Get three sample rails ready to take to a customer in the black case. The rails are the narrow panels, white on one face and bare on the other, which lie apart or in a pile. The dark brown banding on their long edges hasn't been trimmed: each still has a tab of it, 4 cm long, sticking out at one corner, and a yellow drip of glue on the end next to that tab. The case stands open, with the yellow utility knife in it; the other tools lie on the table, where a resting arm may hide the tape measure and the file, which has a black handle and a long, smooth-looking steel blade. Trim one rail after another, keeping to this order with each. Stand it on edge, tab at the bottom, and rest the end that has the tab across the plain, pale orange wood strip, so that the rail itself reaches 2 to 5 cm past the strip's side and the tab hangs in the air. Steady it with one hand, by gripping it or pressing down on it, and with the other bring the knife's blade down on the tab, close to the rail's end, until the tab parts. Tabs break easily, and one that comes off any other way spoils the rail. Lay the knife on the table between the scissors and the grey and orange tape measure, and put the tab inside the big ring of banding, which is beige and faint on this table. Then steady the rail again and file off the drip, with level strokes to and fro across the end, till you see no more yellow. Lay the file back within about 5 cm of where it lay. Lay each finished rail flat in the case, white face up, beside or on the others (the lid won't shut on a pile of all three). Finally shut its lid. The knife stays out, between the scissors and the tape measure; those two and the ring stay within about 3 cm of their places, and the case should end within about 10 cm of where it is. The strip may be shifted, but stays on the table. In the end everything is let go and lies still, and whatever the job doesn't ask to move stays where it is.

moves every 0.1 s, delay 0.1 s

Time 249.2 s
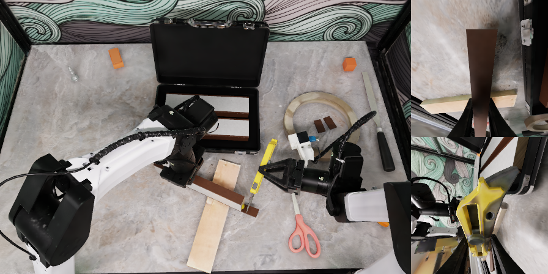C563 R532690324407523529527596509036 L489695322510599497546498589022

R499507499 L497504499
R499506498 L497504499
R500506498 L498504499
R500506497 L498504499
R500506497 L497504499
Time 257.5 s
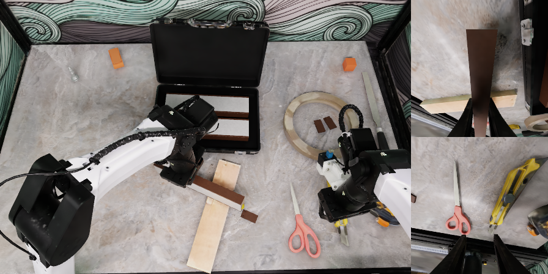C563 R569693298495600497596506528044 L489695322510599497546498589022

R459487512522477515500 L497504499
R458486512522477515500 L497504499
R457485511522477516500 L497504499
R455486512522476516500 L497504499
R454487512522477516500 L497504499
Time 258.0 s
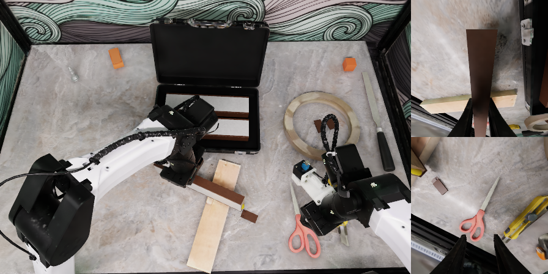C563 R557692296484598510584509553044 L489695322510599497546498589022

R452490513521477516500 L497504499
R450490514522477517500 L497504499
R450492516521478517500 L497504499
R452491517521481516500 L497504499
R456489518519484516500 L497504499
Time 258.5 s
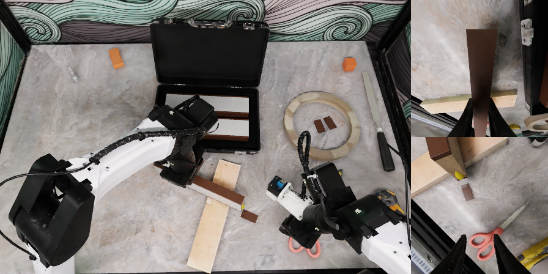C563 R543696293469593518564507577044 L489695322510599497546498589022

R461487519517487515500 L497504499
R465486519516489514500 L497504499
R468486517514490513500 L497504499
R471486515512491512500 L497504499
R472485514511492512500 L497504499
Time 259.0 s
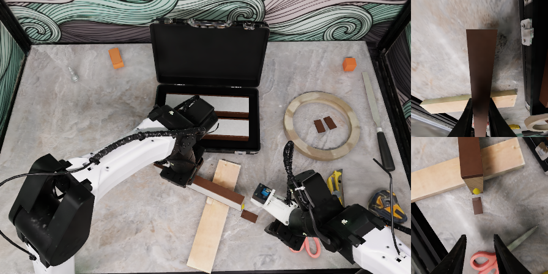C563 R537699295462590522555503583044 L489695322510599497546498589022

R473485514511492512500 L497504499
R474486512511492511500 L497504499
R474486512510492511500 L497504499
R476484512509493511500 L498504499
R479482512509494510500 L497504499
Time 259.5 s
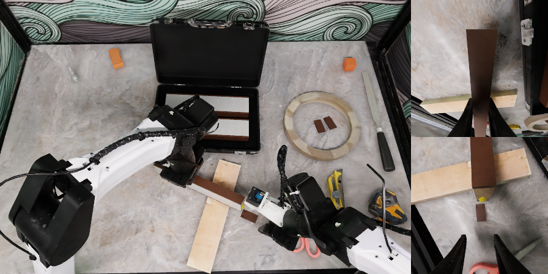C563 R533700295458588523550501586044 L489695322510599497546498589022

R481481511508495510500 L497504499
R483482510507496509500 L497504499
R484482510507496509500 L497504499
R484482509507496509500 L497504499
R485484509506496508500 L497504499
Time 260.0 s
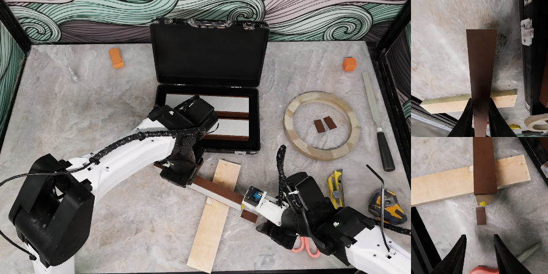C563 R531699296455586525548500588044 L489695322510599497546498589022

R489486507505498506500 L497504499
R492490505503499504500 L497504499
R496493504502500502500 L497504499
R497495504 L497504499
R499497503 L497504499
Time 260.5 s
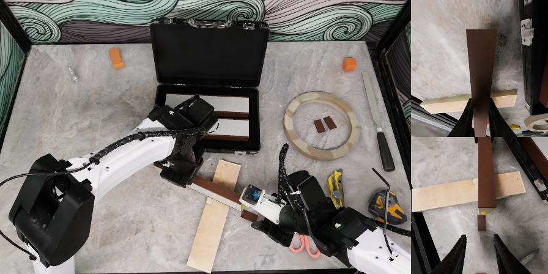C563 R528696298450582527546499589044 L489695322510599497546498589022

R500498502 L497504499
L497504499
L497504499
L497504499
R499511502500499500500 L497504499
R498519503 L498504499
R498522503 L497504499
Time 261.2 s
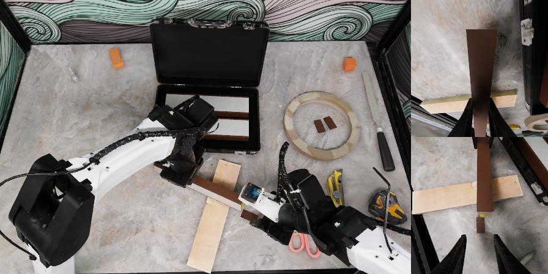C563 R527696299449582528546498589044 L489695322510599497546498589022

R499524500500498499500 L497504499
R499521500 L497504499
R499519500 L497504499
R501517498 L497504499
R501516497 L497504499
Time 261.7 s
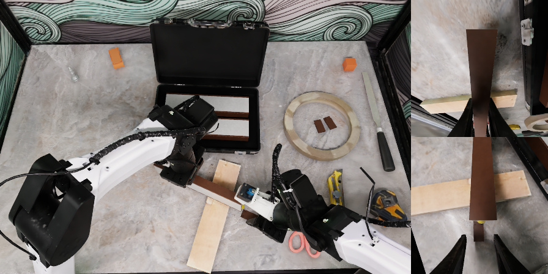C563 R526703301450582527546498589044 L489695322510599497546498589022

R502516496 L497504499
R503517495 L497504499
R503517494 L497504499
R503515494 L497504499
R503512494 L497504499
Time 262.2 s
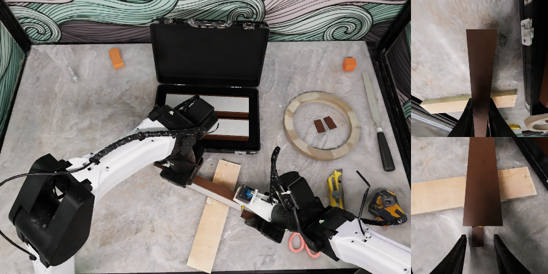C563 R526706301449581528545498589044 L489695322510599497546498589022

R503509494 L497504499
R504509494 L497504499
R504509493 L497504499
R504508494 L497504499
R503505496 L497504499
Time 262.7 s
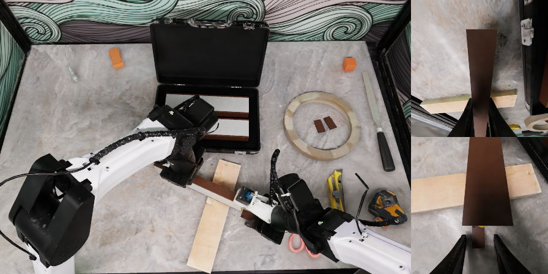C563 R526708300449582528545498589044 L489695322510599497546498589022

R501502498 L497504499
L497504499
L498504499
L497504499
R500501499499500500486 L497504499
R500501499499500500486 L497504499
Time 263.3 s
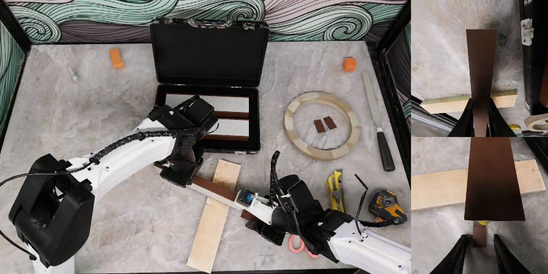C563 R527708300450582527545498589041 L489695322510599497546498589022

R500500499499500500493 L497504499
R501500500 L497504499
L497504499
L497504499
R501500500500500500469 L497504499
R501500500500500500469 L497504499
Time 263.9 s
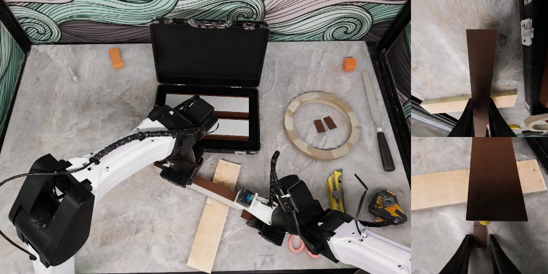C563 R526708300449582527544498590025 L489695322510599497546498589022

R501500500500500500481 L497504499
R501500500500500500481 L497504499
R500500500500500500481 L497504499
R503484498 L497504499
R506467496 L497504499
R509455499 L497504499
R510450504501502501490 L497504499
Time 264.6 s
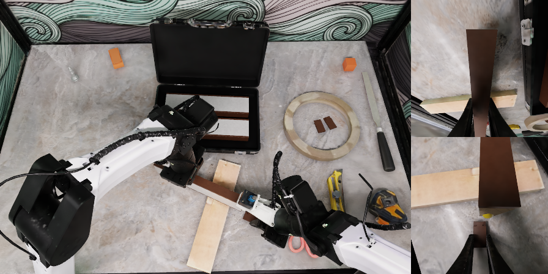C563 R528701299448581528544497590020 L489695322510599497546498589022

R516466509498505499490 L497504499
R520480512496507498490 L497504499
R524491521496509498490 L497504499
R523494530498511499490 L497504499
R522494536500511500490 L497504499
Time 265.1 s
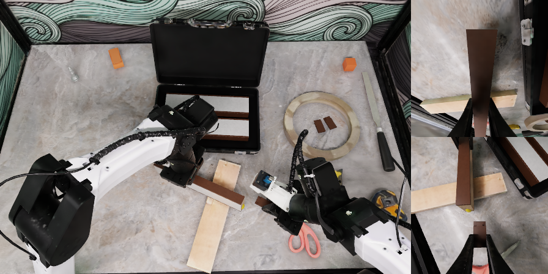C563 R536693306453583531554499584020 L489695322510599497546498589022

R521493539502511501490 L497504499
R521491542504511501490 L497504499
R520490545505512501490 L497504499
R520489547505512501490 L497504499
R521489548506512501490 L497504499
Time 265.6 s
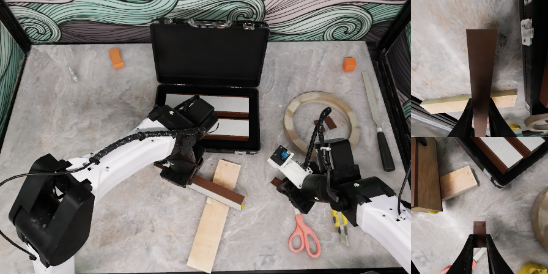C563 R545695317459584535567501574020 L489695322510599497546498589022

R522490548506513501490 L497504499
R523490548506514501490 L497504499
R524490549505515500490 L497504499
R525490550505515500490 L497504499
R527491550505516500490 L497504499
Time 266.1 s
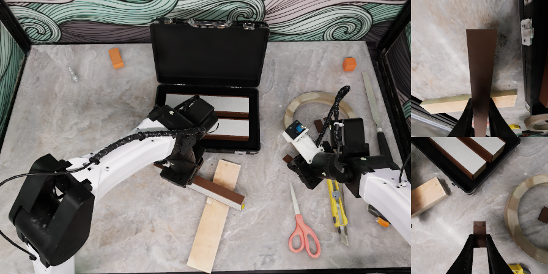C563 R555694334465584542579501562020 L489695322510599497546498589022

R528492549505517499490 L497504499
R529492548504517499490 L497504499
R530491549504517499490 L497504499
R531492548504517499490 L497504499
R531493547504518498490 L497504499
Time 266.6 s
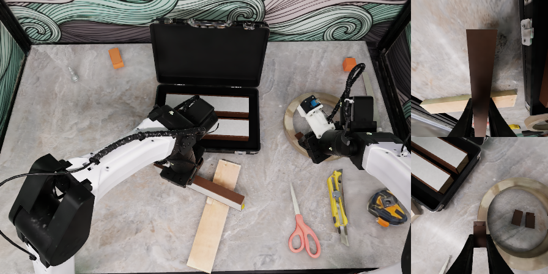C563 R565694350473583548588501547020 L489695322510599497546498589022

R525502539504515498490 L497504499
R521510533504513498490 L497504499
R515508523504509499490 L497504499
R512509518504507499490 L497504499
R509507515505505498490 L497504499
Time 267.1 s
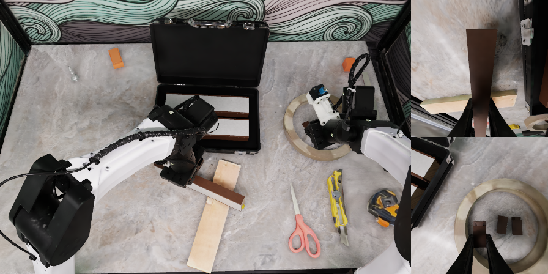C563 R570699357479584550593501537020 L489695322510599497546498589022

R508510513505505498490 L497504499
R507514509503504498490 L497504499
R507511507502504499490 L497504499
R506508507502504499490 L497504499
R506506507503504499490 L497504499
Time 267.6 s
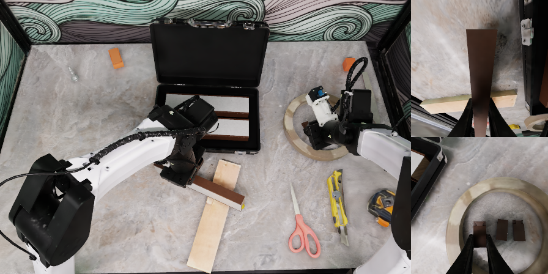C563 R571703359480583552593500536020 L489695322510599497546498589022

R506508506502503499490 L497504499
R506511505502503499490 L497504499
R506511505502503499490 L497504499
R506509505502503498490 L497504499
R506505506502503498490 L497504499
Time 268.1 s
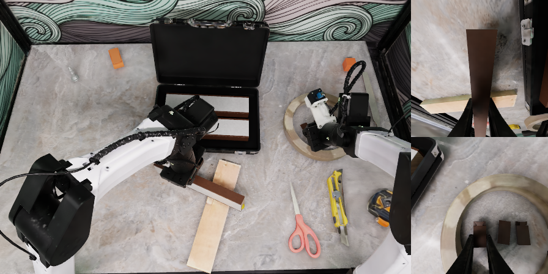C563 R571707359480583552593500536020 L489695322510599497546498589022

R506502506502503499490 L497504499
R506501505502503499490 L497504499
R506501505502503499490 L497504499
R506501504501503499490 L497504499
R506502504501503499490 L497504499
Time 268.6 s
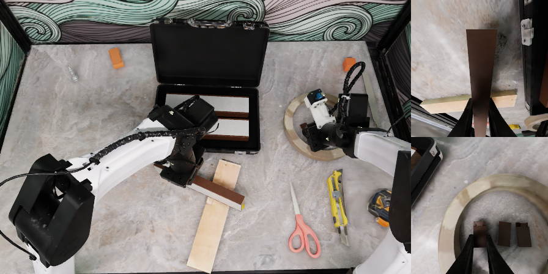C563 R571707360480582553593500536020 L489695322510599497546498589022

R505502503501503499490 L497504499
R504501502 L497504499
R502500501 L497504499
L497504499
L497504499
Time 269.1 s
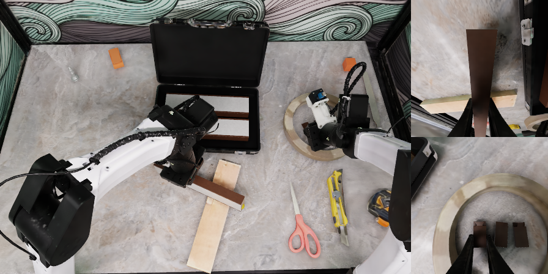C563 R572708361482582554594499533020 L489695322510599497546498589022

L497504499
L497504499
R500500500500500500514 L497504499
R500500500500500500514 L497504499
R501479499499500500513 L497504499
R502458499 L497504499
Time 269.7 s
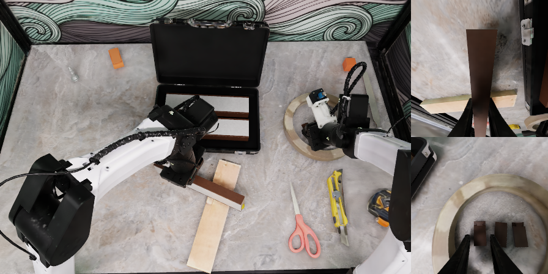C563 R572708361482582554594499533033 L489695322510599497546498589022

R510448499497502499511 L497504500
R517441502498504499510 L497504499
R528458497494507498505 L497504499
R535478489489509498500 L497504499
R538490484485509498500 L497504499
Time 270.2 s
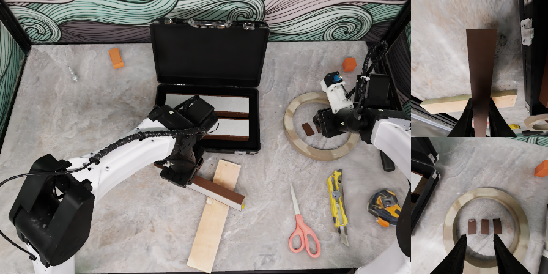C563 R579693362486584553596499527043 L489695322510599497546498589022

R539492485485509498500 L497504499
R538494487485509498500 L497504499
R538497486484509498500 L497504499
R538498485484509498500 L497504499
R538496485484509498500 L497504500
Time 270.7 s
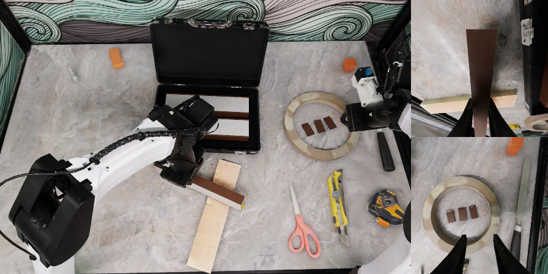C563 R598690359496592540600500510043 L489695322510599497546498589022

R538496484484508498500 L497504499
R537496484485508499500 L497504499
R523498486488505499500 L497504499
R519502486490503499500 L497504499
R516504488491501500500 L497504499
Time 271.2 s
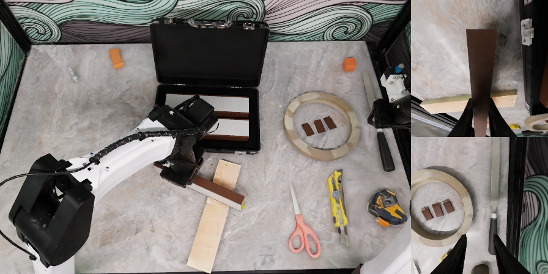C563 R613689356502596527600499497043 L489695322510599497546498589022

R517505491492501500500 L497504499
R517505494495500500500 L497504499
R513505494496499500500 L497504499
R508504496497498500500 L497504499
R506503498498498499500 L497504500
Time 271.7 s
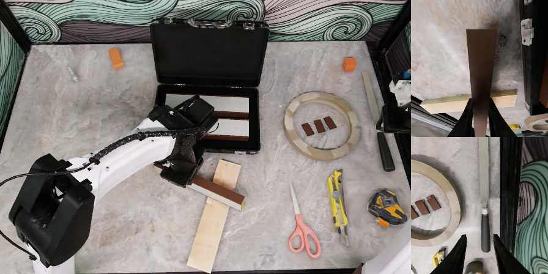C563 R618693354502598521600499494043 L489695322510599497546498589022

R506502499 L497504500
R507502499 L497504499
R507503499 L497504499
R506504499 L497504499
R503503499 L497504499
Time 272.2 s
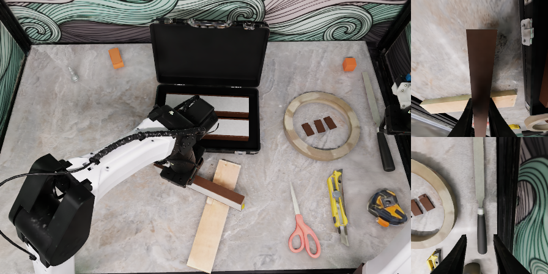C563 R621694353503598521600498494043 L489695322510599497546498589022

R501502499499497500500 L497504499
L497504499
R499501498 L497504499
R499501498 L497504499
R499501498 L497504499
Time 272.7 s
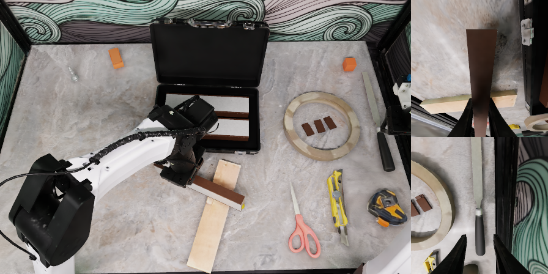C563 R622695354503598522600498495043 L489695322510599497546498589022

R499501498 L497504499
R499500498 L497504499
L497504500
R499498500 L497504499
R500498501 L497504499
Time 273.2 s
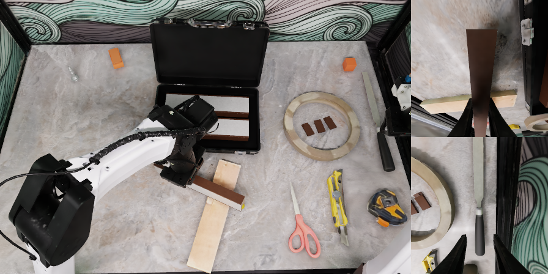C563 R621695353503598520600498496043 L489695322510599497546498589022

R500498502 L497504499
R500498502 L497504499
R500499501 L497504499
L496504499
L497504500
R500510501 L497504499
R499519501 L497504499
R499522499 L497504499
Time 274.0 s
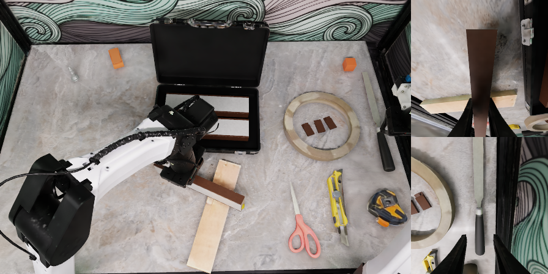C563 R622696354503598521600497496043 L489695322510599497546498589022

R498526498 L497504499
R498524498 L497504499
R499521500 L497504499
R499518499 L497504499
R499516500 L497504499
